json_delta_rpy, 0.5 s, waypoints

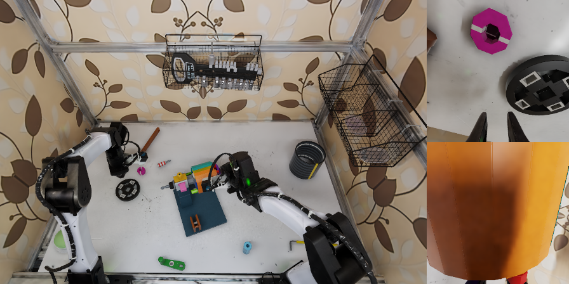R 358 -94 151, 68 41 -61, 59 20 78, 20. L 402 328 55, -1 16 -99, -91 -42 -6, 20. Camera -112 -78 901, 63 3 -78, 2 -100 -2

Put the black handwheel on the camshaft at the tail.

{"right": {"position": {"x": -4.9, "y": 8.5, "z": 1.6}, "rotation": {"roll": 1.4, "pitch": 0.0, "yaw": 2.0}, "grip": 0.00}, "left": {"position": {"x": -9.5, "y": -14.1, "z": 1.4}, "rotation": {"roll": -2.0, "pitch": 3.1, "yaw": -1.2}, "grip": 0.21}}
